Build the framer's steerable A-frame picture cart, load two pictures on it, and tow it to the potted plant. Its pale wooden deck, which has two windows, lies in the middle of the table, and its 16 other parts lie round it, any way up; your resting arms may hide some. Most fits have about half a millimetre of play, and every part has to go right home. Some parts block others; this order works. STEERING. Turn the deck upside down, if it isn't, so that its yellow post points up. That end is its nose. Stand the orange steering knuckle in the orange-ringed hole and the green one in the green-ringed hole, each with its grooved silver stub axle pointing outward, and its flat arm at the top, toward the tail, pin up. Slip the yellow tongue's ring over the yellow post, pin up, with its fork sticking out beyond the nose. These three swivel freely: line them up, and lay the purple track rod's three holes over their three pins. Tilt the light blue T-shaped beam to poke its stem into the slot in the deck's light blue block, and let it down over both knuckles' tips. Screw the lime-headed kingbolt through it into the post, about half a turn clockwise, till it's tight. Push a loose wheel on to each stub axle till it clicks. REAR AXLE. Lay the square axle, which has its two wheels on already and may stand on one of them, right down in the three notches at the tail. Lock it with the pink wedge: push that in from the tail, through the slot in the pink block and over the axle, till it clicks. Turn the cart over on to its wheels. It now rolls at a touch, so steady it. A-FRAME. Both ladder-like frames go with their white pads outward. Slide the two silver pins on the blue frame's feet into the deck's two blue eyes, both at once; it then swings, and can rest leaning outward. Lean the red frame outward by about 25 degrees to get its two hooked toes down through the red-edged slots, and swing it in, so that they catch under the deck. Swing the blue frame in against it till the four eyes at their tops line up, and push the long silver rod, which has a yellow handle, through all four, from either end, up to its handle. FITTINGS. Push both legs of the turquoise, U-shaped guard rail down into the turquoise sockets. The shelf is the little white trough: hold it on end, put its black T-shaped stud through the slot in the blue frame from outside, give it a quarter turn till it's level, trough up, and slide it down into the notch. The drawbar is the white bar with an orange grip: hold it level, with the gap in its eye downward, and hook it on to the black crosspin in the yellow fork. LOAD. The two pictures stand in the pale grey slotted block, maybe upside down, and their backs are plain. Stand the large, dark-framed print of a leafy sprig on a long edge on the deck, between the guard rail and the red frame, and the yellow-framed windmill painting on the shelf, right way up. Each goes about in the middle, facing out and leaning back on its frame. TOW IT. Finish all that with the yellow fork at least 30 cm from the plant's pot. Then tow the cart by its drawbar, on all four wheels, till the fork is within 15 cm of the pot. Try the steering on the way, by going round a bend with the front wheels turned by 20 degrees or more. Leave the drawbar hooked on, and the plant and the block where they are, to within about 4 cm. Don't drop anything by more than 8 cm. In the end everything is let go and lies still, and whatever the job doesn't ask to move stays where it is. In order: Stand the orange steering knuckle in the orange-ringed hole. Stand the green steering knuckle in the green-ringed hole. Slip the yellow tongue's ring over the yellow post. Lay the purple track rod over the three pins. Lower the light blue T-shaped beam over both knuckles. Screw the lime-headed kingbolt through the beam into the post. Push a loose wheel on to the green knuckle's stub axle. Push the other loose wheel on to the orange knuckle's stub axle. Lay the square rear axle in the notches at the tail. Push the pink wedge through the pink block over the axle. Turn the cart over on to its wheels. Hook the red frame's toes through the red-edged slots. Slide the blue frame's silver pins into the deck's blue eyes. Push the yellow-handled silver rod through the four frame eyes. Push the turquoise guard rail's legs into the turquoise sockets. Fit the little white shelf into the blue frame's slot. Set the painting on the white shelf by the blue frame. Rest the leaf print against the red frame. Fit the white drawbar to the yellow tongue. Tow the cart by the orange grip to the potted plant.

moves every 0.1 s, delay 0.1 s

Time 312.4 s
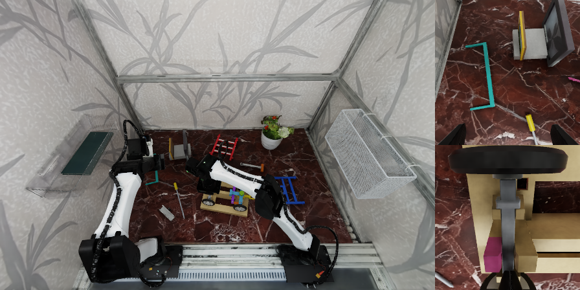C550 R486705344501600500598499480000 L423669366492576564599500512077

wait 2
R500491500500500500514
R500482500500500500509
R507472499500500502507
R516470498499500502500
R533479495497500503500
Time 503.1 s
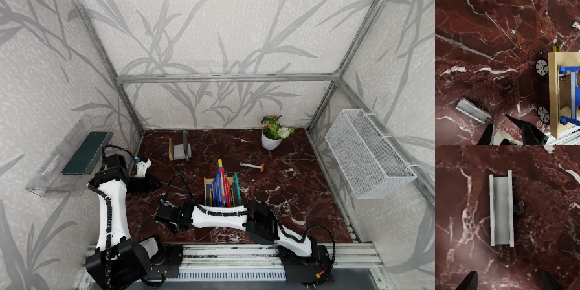C550 R446711317465589531566500575056 L433673338542583538589455501024

R494494501501499503500
R496495501
R497496501
R498497501
R500498500
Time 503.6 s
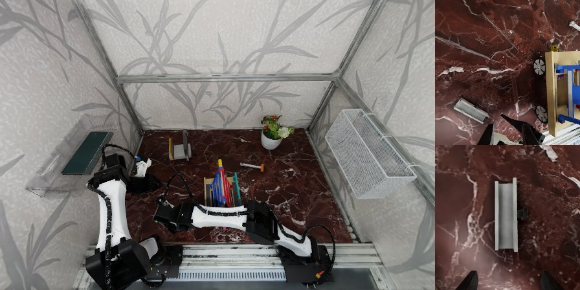C550 R444711317463588531565501576056 L433672338542582538589454500024

R500498500
R500498500
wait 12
R496507503
R492513505
R492515504
R493526504499499499500
R496536503499499497500
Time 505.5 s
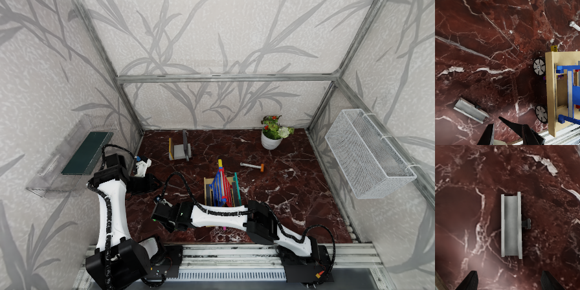C550 R441708318459586532565503576056 L433672338542582538589454500024

R496538504499499497500
R496535505499499497500
R497529504
R497526504
R496524504
